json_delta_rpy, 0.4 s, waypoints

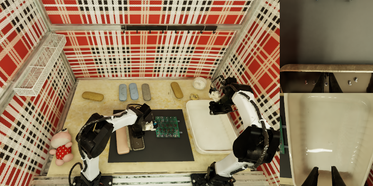R 314 -361 174, 16 2 -99, 9 -100 0, 20. L 255 62 31, 1 -12 -99, -99 -14 1, 9. Camera -128 80 895, 64 -3 -77, -2 -100 1

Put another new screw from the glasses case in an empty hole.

{"right": {"position": {"x": 0.0, "y": 0.1, "z": 0.0}, "rotation": {"roll": 0.1, "pitch": -0.1, "yaw": 0.0}, "grip": 0.22}, "left": {"position": {"x": -2.9, "y": 2.3, "z": -9.2}, "rotation": {"roll": 0.2, "pitch": 0.1, "yaw": 0.1}, "grip": 0.09}}
